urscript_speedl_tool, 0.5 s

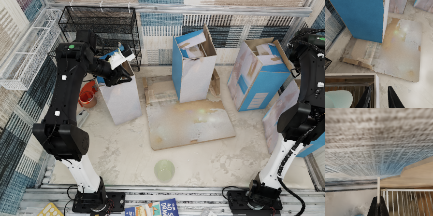R 585 574 502, 76 64 -6, -8 1 -100, 2. L -145 556 525, 64 71 30, 41 1 -91, 25. Camera 861, -2 83 56, 100 2 0

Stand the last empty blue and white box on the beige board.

speedl(in_tool([0.037, 0.012, -0.048, 0.11, 0.06, -0.18]), a=5) # right
rq_move(255) # right
speedl(in_tool([0.029, 0.049, -0.054, 0.20, 0.09, -0.08]), a=5) # left
rq_move(183) # left
